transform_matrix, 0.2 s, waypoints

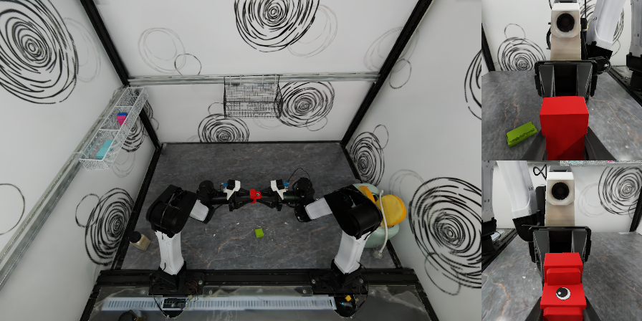R 290 -19 148, 3 100 -1, 100 -3 0, 31. L 290 19 148, 2 -100 1, -100 -2 1, 31. Camera -125 55 885, 64 0 -77, -1 -100 -1
right matrix: -0.001 0.999 0.033 0.290 0.012 -0.033 0.999 -0.019 1.000 0.002 -0.012 0.148; gripper: 0.031
left matrix: 0.007 -1.000 0.016 0.290 0.015 -0.016 -1.000 0.019 1.000 0.008 0.015 0.148; gripper: 0.031

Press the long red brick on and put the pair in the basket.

right matrix: 0.005 1.000 0.009 0.285 0.010 -0.010 1.000 -0.016 1.000 -0.005 -0.010 0.149; gripper: 0.000
left matrix: 0.008 -1.000 -0.001 0.287 0.015 0.001 -1.000 0.017 1.000 0.008 0.015 0.148; gripper: 0.000
